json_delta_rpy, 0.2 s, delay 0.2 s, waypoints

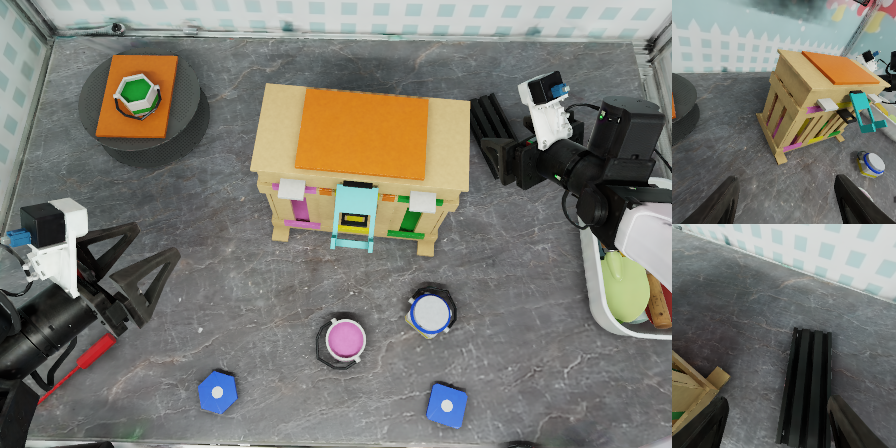R 491 -244 105, 71 41 -57, 49 -87 -1, 74. L 268 225 215, 75 -58 -31, -50 -81 31, 67. Camera 122 1 729, 33 2 -94, 3 -100 -1

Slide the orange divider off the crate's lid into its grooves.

{"right": {"position": {"x": -39.8, "y": 12.4, "z": 43.3}, "rotation": {"roll": 0.8, "pitch": 1.6, "yaw": 8.3}, "grip": 0.83}, "left": {"position": {"x": 10.0, "y": -9.0, "z": 4.5}, "rotation": {"roll": -10.5, "pitch": 3.0, "yaw": 1.8}, "grip": 0.67}}
